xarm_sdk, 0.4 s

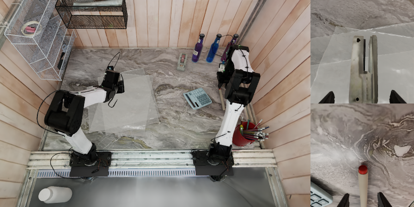R 399 -414 53, -19 0 -98, -1 -100 0, 32. L 410 216 56, 69 7 -72, 9 -100 -1, 69. Camera -165 -12 924, 46 -1 -89, -1 -100 0
right.set_servo_cartesian([398.7, -414.2, 52.8, 180.0, 10.9, -0.4])
right.set_gripper_position(291)
left.set_servo_cartesian([410.1, 216.0, 55.5, -179.5, -43.5, 4.9])
left.set_gripper_position(616)

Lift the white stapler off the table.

right.set_servo_cartesian([395.7, -414.0, 74.2, 180.3, 10.4, -0.4])
right.set_gripper_position(294)
left.set_servo_cartesian([424.1, 215.3, 36.9, -179.4, -43.5, 3.6])
left.set_gripper_position(627)
